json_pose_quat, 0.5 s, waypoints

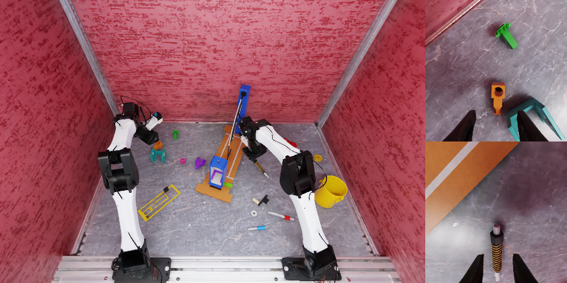R 468 -158 58, 14 -21 -97, 46 -85 25, 31. L 557 350 99, 42 -26 -87, -62 -78 -6, 46. Camera -127 61 893, 64 -1 -77, 0 -100 1
{"right": {"position": [0.468, -0.158, 0.058], "rotation": [0.119, 0.961, 0.245, 0.043], "gripper": 0.031}, "left": {"position": [0.557, 0.350, 0.099], "rotation": [0.056, 0.911, -0.325, 0.249], "gripper": 0.046}}

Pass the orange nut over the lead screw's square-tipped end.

{"right": {"position": [0.467, -0.158, 0.057], "rotation": [0.119, 0.961, 0.247, 0.041], "gripper": 0.030}, "left": {"position": [0.564, 0.349, 0.076], "rotation": [0.080, 0.908, -0.336, 0.236], "gripper": 0.047}}
